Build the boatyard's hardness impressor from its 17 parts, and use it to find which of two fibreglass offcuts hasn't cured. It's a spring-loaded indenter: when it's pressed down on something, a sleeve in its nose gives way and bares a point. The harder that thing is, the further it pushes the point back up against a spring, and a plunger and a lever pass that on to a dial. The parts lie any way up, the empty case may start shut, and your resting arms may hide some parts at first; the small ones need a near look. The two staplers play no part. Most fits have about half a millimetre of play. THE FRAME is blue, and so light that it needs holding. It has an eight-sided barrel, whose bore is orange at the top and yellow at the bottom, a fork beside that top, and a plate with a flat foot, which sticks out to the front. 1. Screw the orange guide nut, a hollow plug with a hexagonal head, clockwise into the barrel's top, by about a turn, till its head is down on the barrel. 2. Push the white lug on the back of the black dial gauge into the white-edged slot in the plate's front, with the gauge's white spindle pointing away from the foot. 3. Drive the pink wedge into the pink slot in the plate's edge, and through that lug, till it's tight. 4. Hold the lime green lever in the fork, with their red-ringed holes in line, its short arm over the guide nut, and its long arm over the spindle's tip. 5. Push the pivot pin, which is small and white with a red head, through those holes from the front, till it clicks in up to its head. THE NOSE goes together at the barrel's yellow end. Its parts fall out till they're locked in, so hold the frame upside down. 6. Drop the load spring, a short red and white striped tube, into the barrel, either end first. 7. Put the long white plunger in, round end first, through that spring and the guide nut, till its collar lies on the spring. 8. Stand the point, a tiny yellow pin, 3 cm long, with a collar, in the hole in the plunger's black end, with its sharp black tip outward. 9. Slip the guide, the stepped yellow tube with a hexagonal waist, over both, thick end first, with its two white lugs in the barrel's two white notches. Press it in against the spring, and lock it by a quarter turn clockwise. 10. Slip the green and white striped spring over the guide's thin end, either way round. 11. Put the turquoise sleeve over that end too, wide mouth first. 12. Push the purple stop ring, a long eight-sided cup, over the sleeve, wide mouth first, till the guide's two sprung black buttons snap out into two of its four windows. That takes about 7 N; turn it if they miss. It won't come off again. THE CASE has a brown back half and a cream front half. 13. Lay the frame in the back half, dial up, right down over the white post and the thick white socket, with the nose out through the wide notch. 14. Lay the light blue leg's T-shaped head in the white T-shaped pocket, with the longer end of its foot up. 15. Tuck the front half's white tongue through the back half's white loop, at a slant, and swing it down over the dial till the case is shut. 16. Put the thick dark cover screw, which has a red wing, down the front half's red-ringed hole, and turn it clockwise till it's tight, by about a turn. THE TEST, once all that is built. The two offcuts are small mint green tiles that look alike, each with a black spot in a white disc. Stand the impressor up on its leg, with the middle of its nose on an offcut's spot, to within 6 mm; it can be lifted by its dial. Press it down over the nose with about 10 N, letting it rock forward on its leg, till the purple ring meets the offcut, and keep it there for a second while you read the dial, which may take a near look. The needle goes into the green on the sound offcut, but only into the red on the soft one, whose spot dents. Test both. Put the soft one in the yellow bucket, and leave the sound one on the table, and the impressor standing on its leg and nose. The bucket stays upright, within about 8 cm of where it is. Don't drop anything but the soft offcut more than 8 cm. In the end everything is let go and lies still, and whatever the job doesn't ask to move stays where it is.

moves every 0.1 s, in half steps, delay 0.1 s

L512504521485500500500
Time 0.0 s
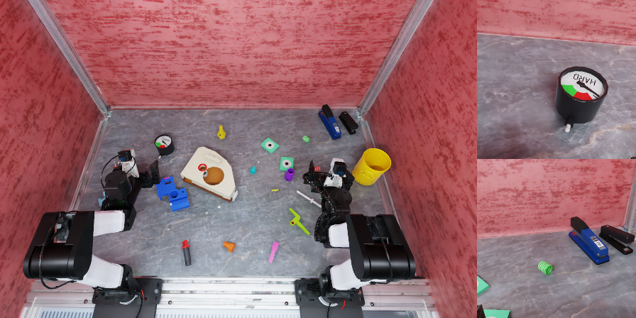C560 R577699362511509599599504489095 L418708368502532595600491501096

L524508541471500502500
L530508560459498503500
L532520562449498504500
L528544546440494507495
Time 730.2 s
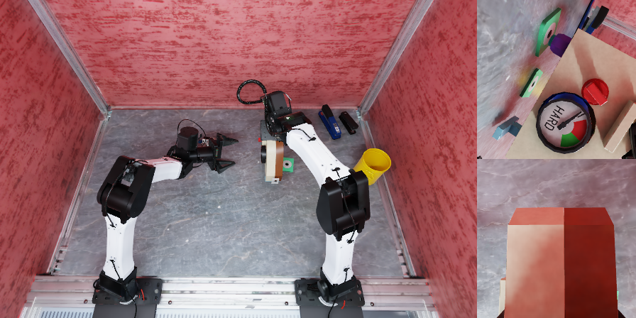C560 R534694391501583556600499500056 L500714382591531529514414548089

R500492500
R501494498
R501494498
R498504492496500501490 L476484488510496512500
R494514487492500500490 L454470476521490521500
R496514487492500500490 L454468476518490520500
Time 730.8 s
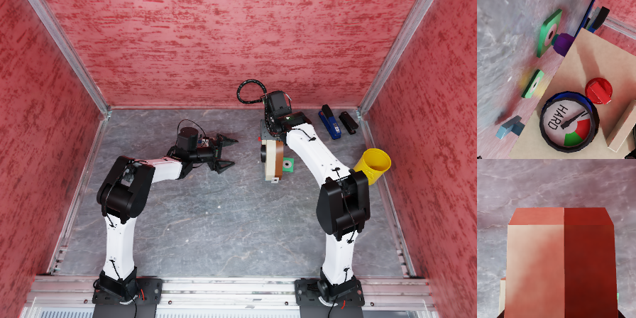C560 R534694391500582557600499500056 L499714381590533530516413547089

R497514488492500500490 L443452477526490524500
R497514488492500500490 L437458474529490529500
R497514488492500500490 L442480471520490527500
R497514488492500500490 L438482466520492532500
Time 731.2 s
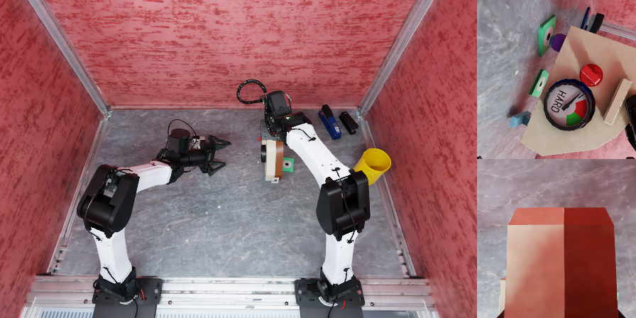C560 R534694391501582557600499500056 L492708376584538538524410537089

R497512488492500500490 L433486463523492535500
R497512490494500500490 L440494465517494530500
R496510493 L434488465518494534500
R495510495 L429486464520496540500
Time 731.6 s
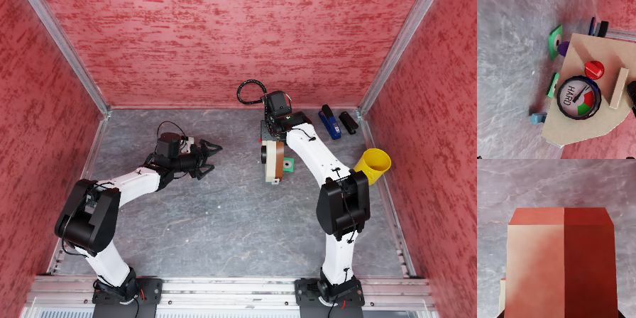C560 R534694390501583555600499500056 L483704370577545545536411528090

R497510497 L441494467514496534500
R498508499 L436488464515498537500
R500508500 L429490462515498544500
R500508500 L417490451512500551500
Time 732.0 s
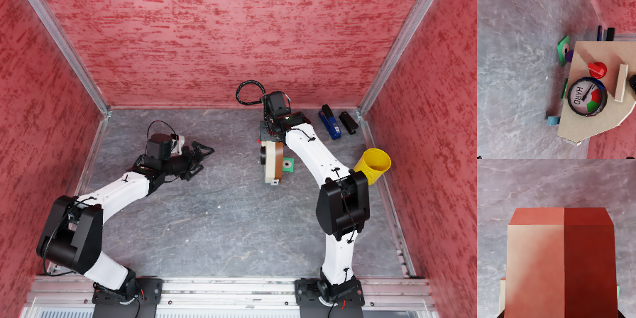C560 R533694390501584555600499500056 L475700366569552550550415520090

R500508500 L412486446513500552500
R501506502 L434496457508502541500
R500494500 L434506450504502543500
R500480500 L430512443501504546500
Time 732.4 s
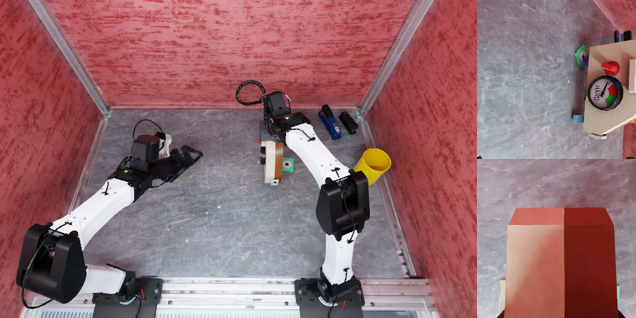C560 R533694390501584555600499500056 L465694360557560556566426511090

R500478500 L438510449499504540500
R475474486500492500490 L436502450501504539500
R451478468498486501490 L435504448499506540500
R440480459496482499490 L438502449498506538500
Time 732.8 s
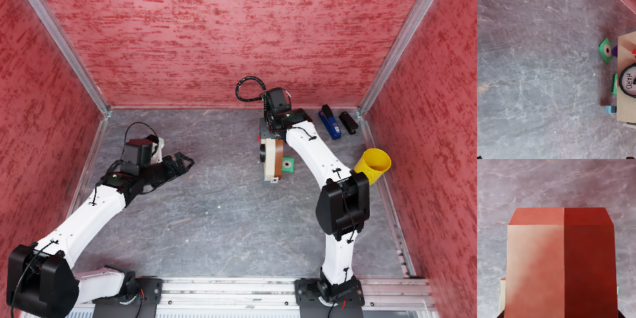C560 R532691390500584555600500501056 L457693354548568556579439507090

R430476451498480501490 L438496451500506537500
R430468451501480502490 L439492453501508539500
R434466452502480501490 L437490455499508540500
R433466448505480503490 L438484457499510540500
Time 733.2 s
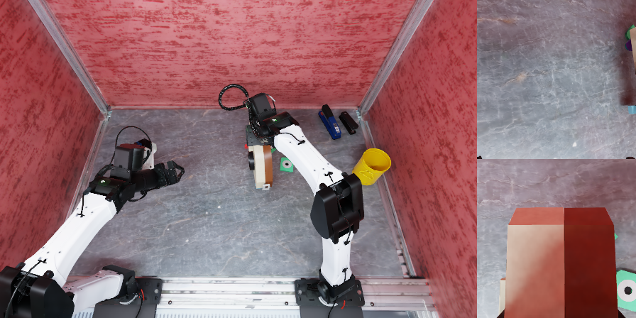C560 R519692383494586552599499512056 L449693347537575555588453503090

R432464445505480503490 L438478459499512540500
R434462444505480505490 L438480459498512538500
R437468441505480505490 L439480455496512538500
R444474443505482503490 L441482452494512537500
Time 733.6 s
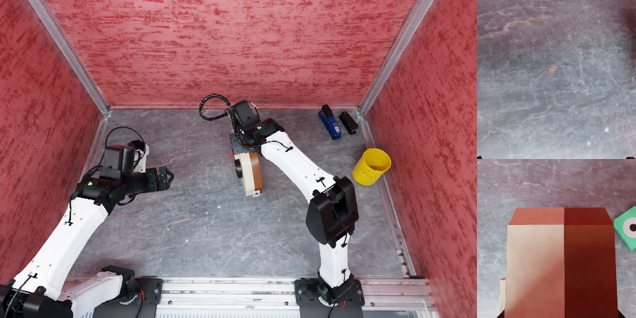C560 R506691375488586550597499524056 L441690342527580554595470498090

R452480447505484503490 L448482455495512535500
R464484460505488503490 L456484463496510528500
R477492469505492503490 L460486463495510524500
R486494479505494505490 L465486466494508523500
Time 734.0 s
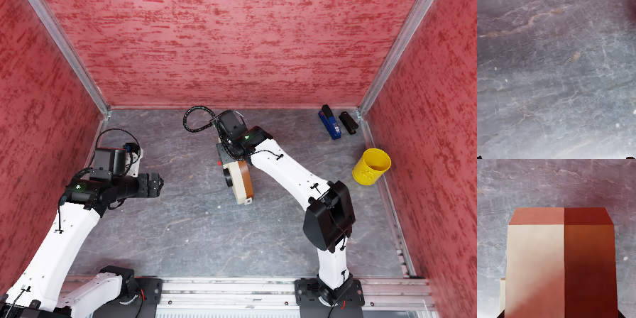C560 R497691368483586548594499533056 L434688337518584552598484492090

R490496486505496505490 L468486468495506520500
R490492488506496507490 L473486470494506516500
R488488489508496506490 L474486474496504514500
R488486489508496506490 L477486477497502511500
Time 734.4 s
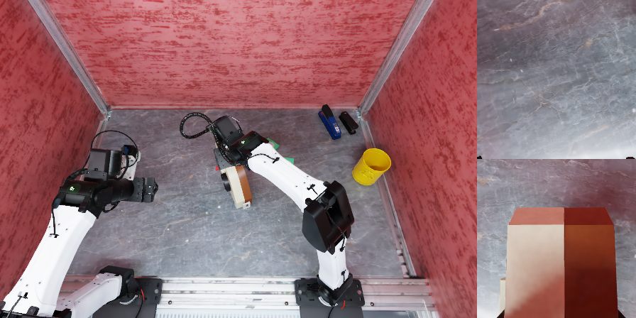C560 R495695366483586547593499536056 L431686334513586549599492488090

R490486488508496506490 L479488479497502511500
R491484490508496506490 L481486478497502511500
R495486489505498505490 L480486481499502511500
R497486490505498505490 L485488484500500508500
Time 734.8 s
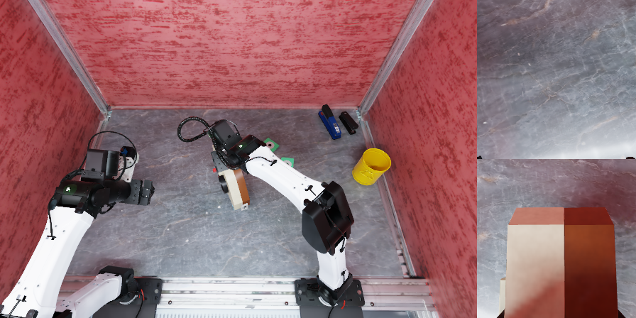C560 R493696364481586548593500537056 L429686332510588547599497486090

R502486491 L488490487
R504484493 L491492490
R504484493 L491492492
R504484493 L493492491
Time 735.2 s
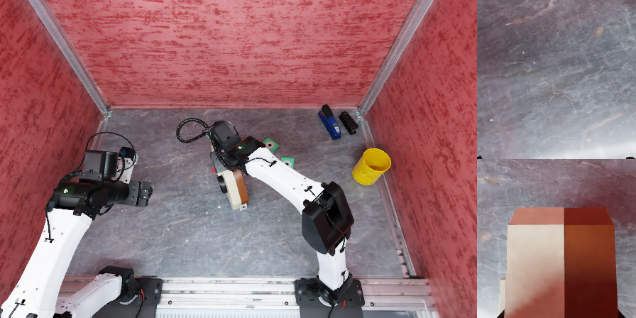C560 R492696364480585548593500538056 L428685331508588548599499485090

R506484492 L494492493
R505484495 L495494497
R501486498 L498496499
R498488501
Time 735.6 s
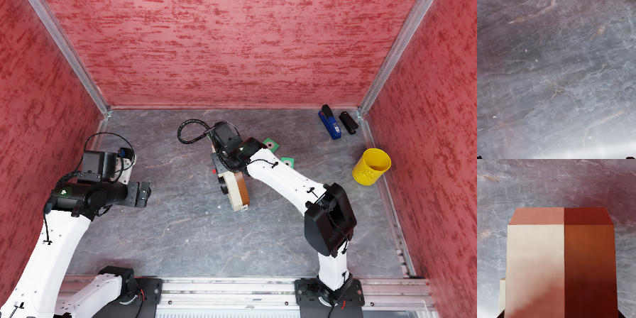C560 R493696363480585549592500538056 L427684330507588548599500485090

R498492501
hold
hold
hold
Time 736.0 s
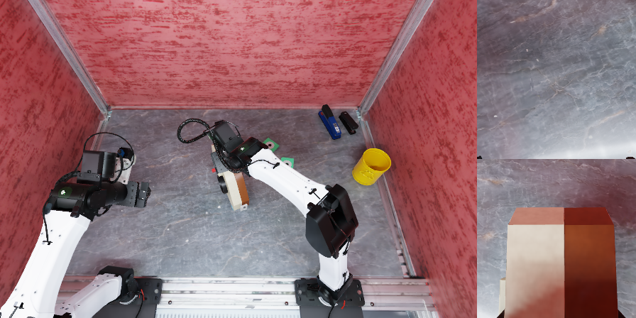C560 R492694363479584549592501538056 L427684330507588548599500486090

hold
R503506503
R505512503499502498490
R505516503
R505516505
R504518507
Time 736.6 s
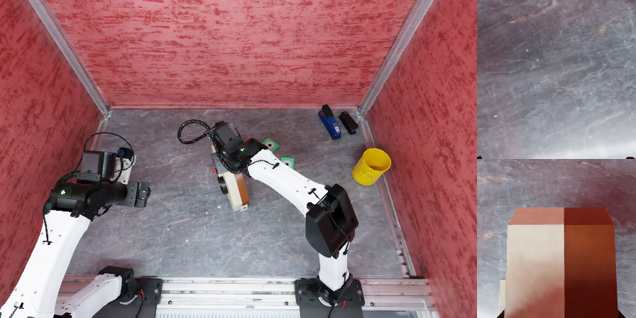C560 R493696363479584549592500538056 L427684330507588548599500486090

R504514507
R502510508
R505508505
R505508505
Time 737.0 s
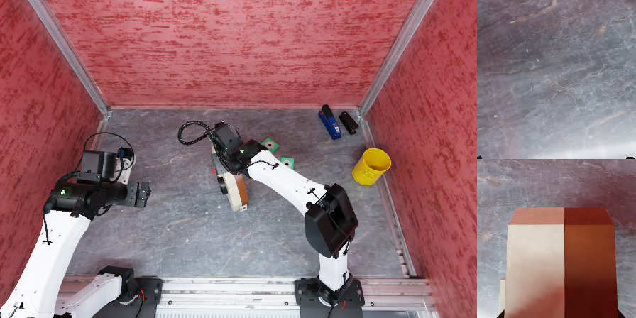C560 R492697363479584550592501538056 L427684330507588548599500486090

R505508505
R505508505
R505508503
R503508503
R502508501
R502508501
R502508501
R502508501
R502508501
R499508498
R499510496
R497512497
R498512499
R499512498
R499512498
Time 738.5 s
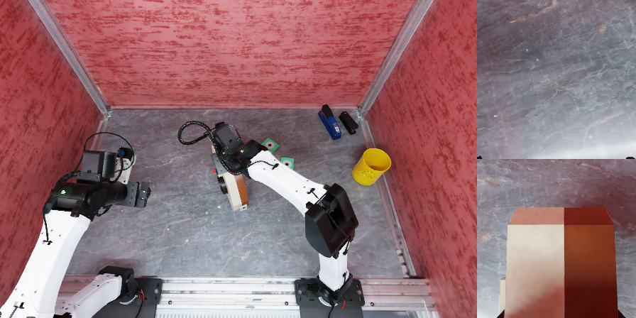C560 R492697364479584550593500538056 L427684330507588548599500486090

R499512498
R499512498
R499512498
R499512498
R499512498
R499512498
R499512498
R499510498
R499510498
R499510498
R499510498
R499510498
R501510498
R499510498
R499510498
R499508498
R499508498
R499508498
R499508498
R499508498
R501506498
R501506498
R501506498
R501506498
R499502498
R499500498
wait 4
R499496498
R499492498500500500490
R499492498
R499492498
R499492498500500500526
R499494498500500500526
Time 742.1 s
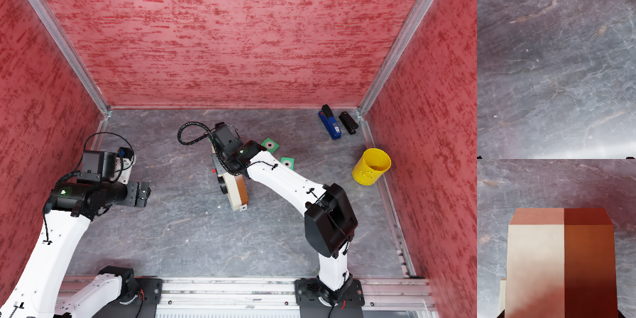C560 R492697364480583551593500537057 L427684330507588548599500486090

R499492498500500500522
R505488496
R505486496
R505486496
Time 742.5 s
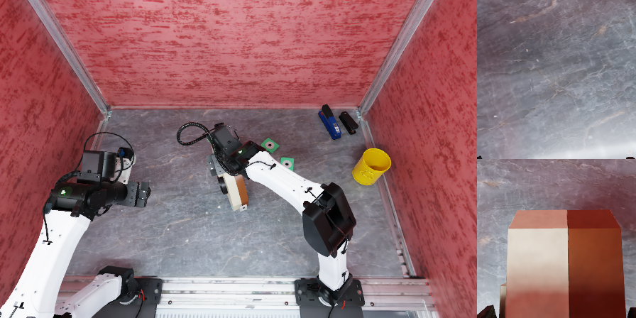C560 R492698364479583551593500537080 L427684330507588548599500486090

R505486496
R505486496
R506474492
R509462487
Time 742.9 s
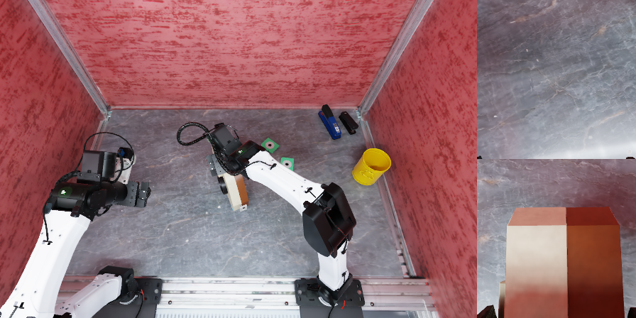C560 R492698364480584550593500537080 L427684330507588548599500486090

R510450483
R509440479
R510438476
R510440476
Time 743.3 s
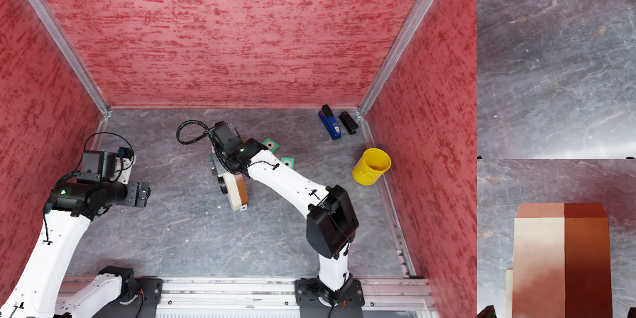C560 R493693362480584550593500537080 L427684330507588548599500486090

R512458482
R509474489
R508486491
R505490495
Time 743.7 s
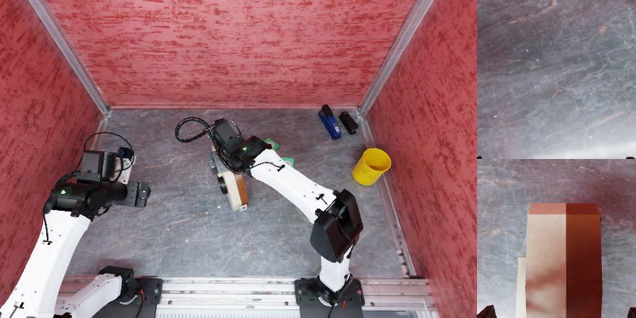C560 R494688360480584550593500538080 L427684330507588548599500486090

R503488497
R503486497
R501488498
R501488498
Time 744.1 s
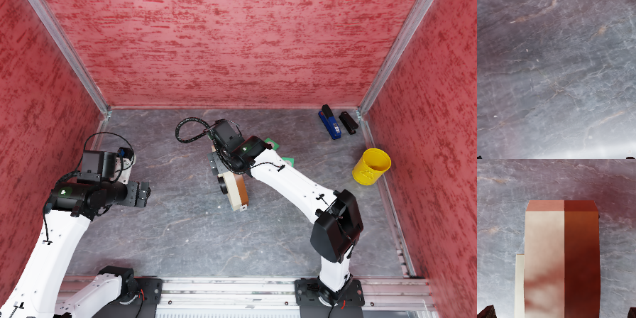C560 R494688359480584550593499537080 L427684330507588548599500486090

R500494500
hold
hold
hold
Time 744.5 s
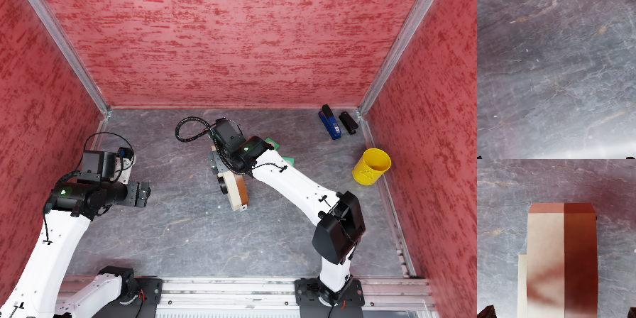C560 R494686359480583551593500537080 L427684330507588548599500486090

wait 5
R507490502500502500500
R514478506500504500500
R541468513502512501500
R565464517506518500500
R578470519506522500500
R591480520508524500500
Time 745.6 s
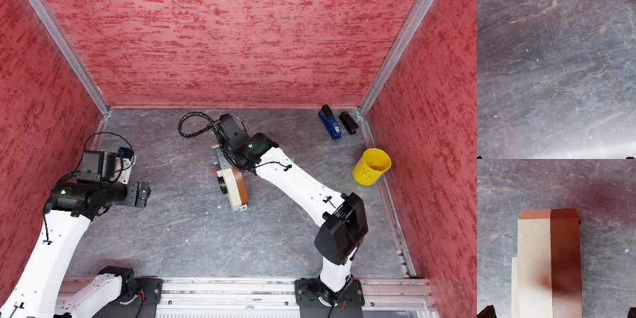C560 R498682361481582554594500533080 L427684330507588548599500486090

R595498519506526500500
R595510521506526500500
R595508525511528501500
R591504528513528502500
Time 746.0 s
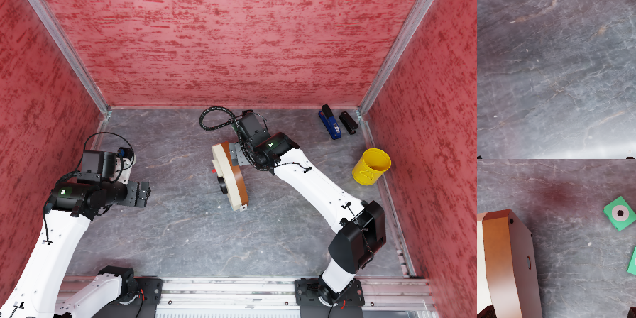C560 R513681363489581558598499521080 L427684330507588548599500486090

R589500527515526502500
R587506529516526504495
R586514532515528502495
R582522533515526502500
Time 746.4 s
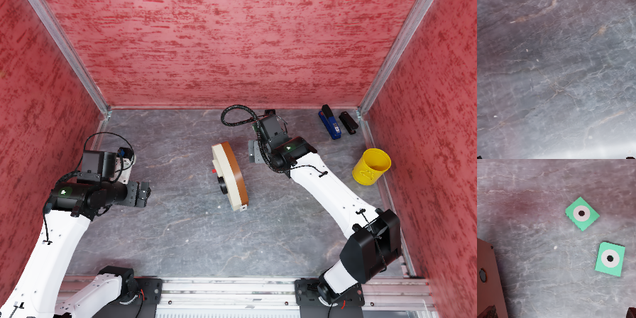C560 R528682366497578563600498507077 L427684330507588548599500486090

R568540533513522502500
R555556532513518502500
R543562534513516502500
R532568530513512502500
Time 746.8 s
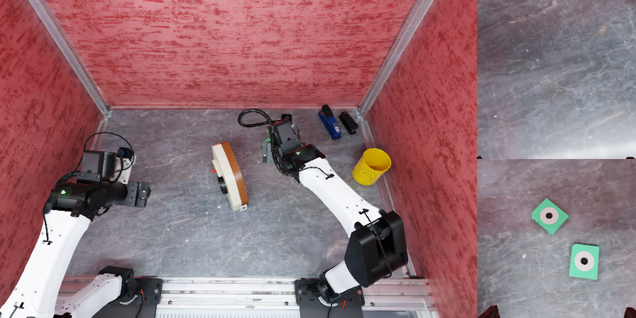C560 R539690369505576565600497495076 L427684330507588548599500486090

R525572530514512504500
R522582527511510503500
R523590521509508502500
R525592516507508502500
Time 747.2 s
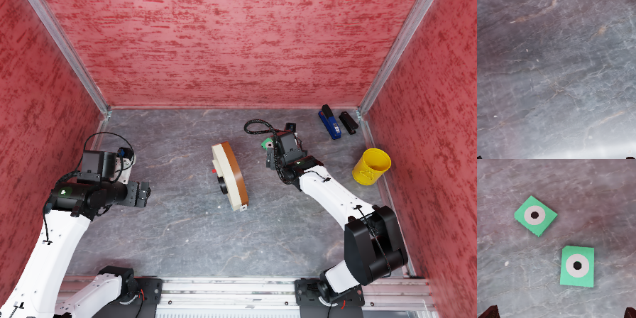C560 R542701370507574567600498491076 L427684330507588548599500486090

R524586512506508500500
R520564513507506502500
R516552518509504502500
R516546518507504502500
